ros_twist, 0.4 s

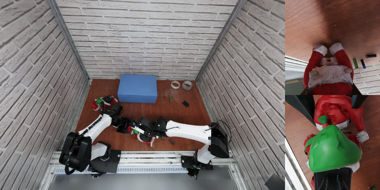R 132 63 115, 19 31 -93, 95 -31 9, 14. L 162 155 89, -3 -64 -77, 96 -22 15, 47. Camera -135 83 886, 61 1 -79, 7 -100 4

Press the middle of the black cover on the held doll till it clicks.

right_twist: {linear: {x: -0.009, y: -0.012, z: -0.062}, angular: {x: -0.10, y: 0.06, z: 0.00}}
right_gripper: {position: 0.014}
left_twist: {linear: {x: 0.000, y: 0.000, z: 0.000}, angular: {x: 0.00, y: 0.00, z: 0.00}}
left_gripper: {position: 0.037}
